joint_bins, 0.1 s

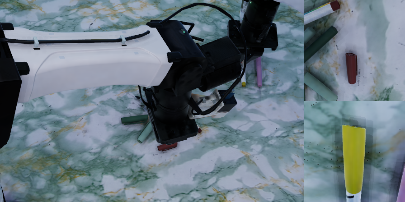R joints 20 133 106 -64 0 19, 420 -156 18, 0 0 -100, 0 -100 0, 9. L joints -58 108 83 -65 0 9, 184 5 82, 0 1 -100, -93 -37 0, 35. Camera -109 9 707, 49 5 -87, 10 -100 0

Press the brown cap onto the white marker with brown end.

128 128 128 128 128 128 0 128 131 124 135 128 127 93
